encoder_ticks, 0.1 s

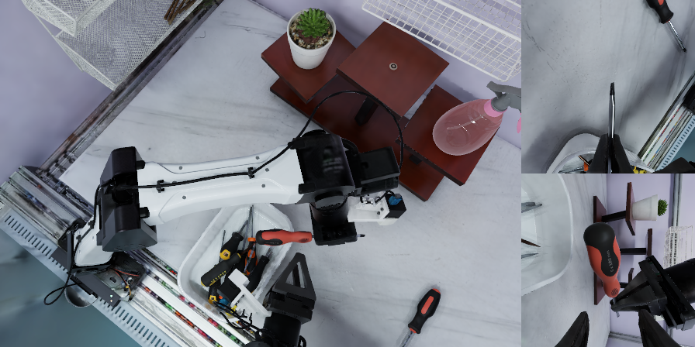R joints 74 73 23 28 53 -67, 207 -40 159, 92 32 -24, 26 0 97, 46. L joints -45 125 119 -71 20 4, 295 -72 146, -11 -39 -91, -76 -56 33, 4. Camera 148 -5 759, 26 17 -95, 57 -82 0
2895,2881,2309,2370,2654,1286,46,1539,3475,3407,1237,2281,2094,4

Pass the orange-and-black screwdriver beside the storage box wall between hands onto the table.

2911,2954,2297,2557,2636,1103,46,1544,3562,3573,1154,2372,2220,0
